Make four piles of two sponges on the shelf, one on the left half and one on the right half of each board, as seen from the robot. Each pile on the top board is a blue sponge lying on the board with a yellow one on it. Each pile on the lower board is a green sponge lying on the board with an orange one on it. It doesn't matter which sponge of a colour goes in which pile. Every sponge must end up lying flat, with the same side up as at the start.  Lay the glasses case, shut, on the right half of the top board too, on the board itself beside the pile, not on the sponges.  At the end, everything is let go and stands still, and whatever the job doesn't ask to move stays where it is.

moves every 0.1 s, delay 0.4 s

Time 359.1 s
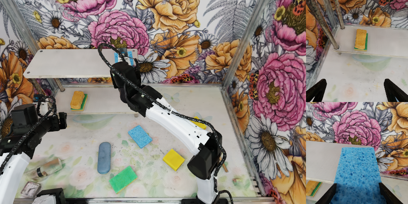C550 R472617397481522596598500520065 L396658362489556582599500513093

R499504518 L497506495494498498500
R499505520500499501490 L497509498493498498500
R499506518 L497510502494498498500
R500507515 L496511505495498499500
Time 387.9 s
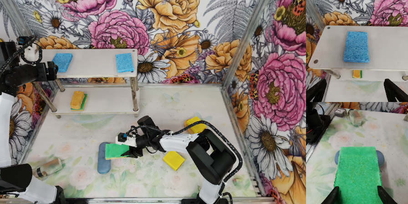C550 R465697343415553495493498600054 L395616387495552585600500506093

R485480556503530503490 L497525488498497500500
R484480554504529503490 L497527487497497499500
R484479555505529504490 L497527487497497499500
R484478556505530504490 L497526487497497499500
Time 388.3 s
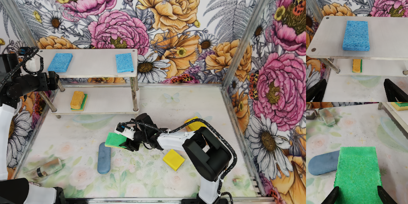C550 R462698357419556517521501598054 L396622381495553585600500506093

R485478556505530504490 L497526487497497500500
R486477556505530504490 L497526487497497500500
R488479555504530504490 L497527487497497499500
R490481554504531503490 L497527487497497499500
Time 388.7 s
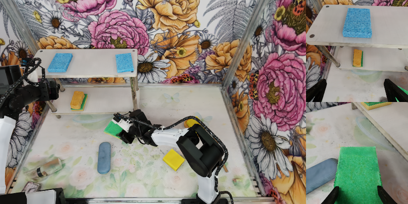C550 R458697370427558537546501589054 L396629374493555583600500508093

R491483552504531503490 L497528488497497499500
R492483551504531502490 L496529488497497499500
R494483548503529502490 L496528489496497499500
R496483545503528502490 L496526489496497499500
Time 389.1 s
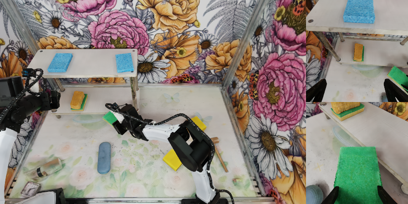C550 R453694384440557556568500574054 L396636368492556583600500510093

R499485539503525502490 L497523491496497500500
R500487534503523501490 L497523492496497500500
R500490529503520501490 L497522493496497499500
R500490526503518501490 L497521494496498499500
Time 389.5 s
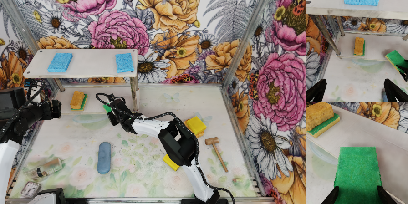C550 R449693396454557568583499556054 L396641364491557582599500511093

R501491523503516501490 L498520495496498499500
R501490522503514501490 L497519496497498499500
R500491520504512501490 L497519497497498499500
R500493518504511501490 L497519497497498499500
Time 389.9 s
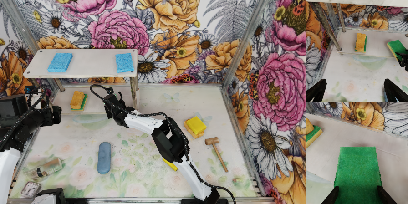C550 R447692406470557576593499538054 L396646359489558581599500513093

R501495517504509501490 L497519499497498500500
R500496516504508502490 L496519501497498500500
R500498514505507503490 L496522504495498499500
R500497514506506504490 L496524506495498499500
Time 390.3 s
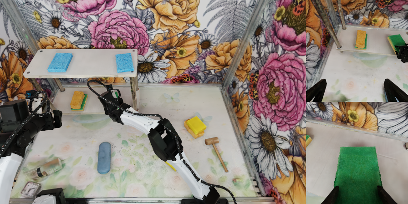C550 R446693411478557579596499528054 L396649357489558581599500514093

R500494512506504503490 L496521506495499499500
R500494511506504503490 L496522506494499499500
R500494511506504503490 L497520505494499499500
R500494511506504503490 L498521505494499499500
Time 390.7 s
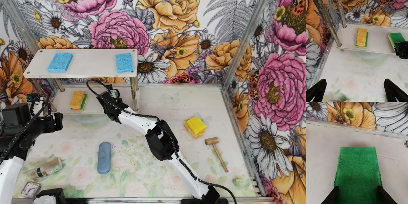C550 R446696413481558579597499525054 L396652357488558580599500514093

R500495510506503503490 L498521504494499499500
R500496510506503503490 L498520504494499499500
R501497510506503503490 L498519504495499499500
R501499509506503503490 L498519504495499499500
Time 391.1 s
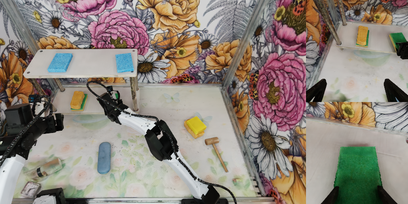C550 R446699413482559579597498524054 L395655358488560579599500515093

R501497509506503503490 L498517504495499499500
R501495509506503503490 L498515503495499499500
R502493509505503502490 L498514503495499499500
R502493508505503502490 L499513502496499499500
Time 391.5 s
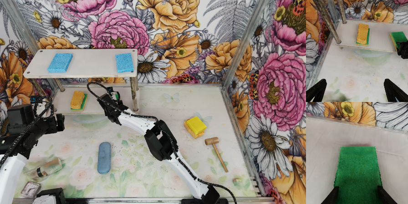C550 R446701413482559579597498524054 L395657358488561578599500515093

R502492508504503502490 L499513502496500499500
R502493508504503502490 L499513502496500499500
R501493507504503502490 L499511501496500499500
R500494506504502501490 L499508500
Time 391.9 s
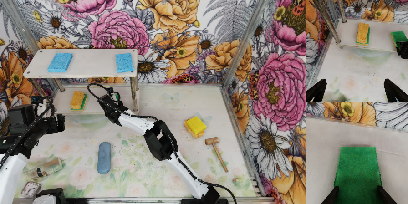C550 R446701414482558579597498524054 L395658359488561578599500515093

R499495504503501501490 L499503500
R499496503
R499497502
R499498501
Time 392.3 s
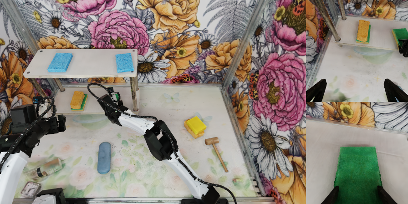C550 R446700414483556581598498522054 L395661359488564576599500516093

R499498500
R499498500
R499498500
R499498500
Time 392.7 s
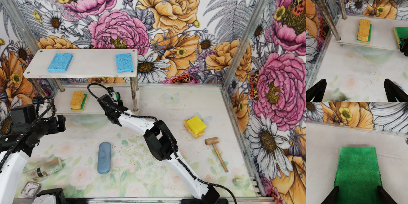C550 R446700415483555582598499521054 L394661359488564576599500516093

R499498500
hold
hold
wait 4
R500500499500500500540
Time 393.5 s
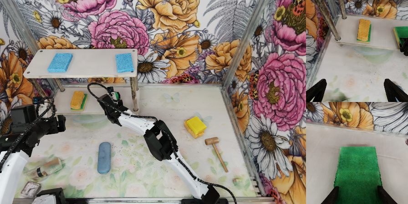C550 R446700415483554582598499521054 L395661359488564576599499516093

R500500499500500500540
R500500500499500500527
hold
hold
R501503498
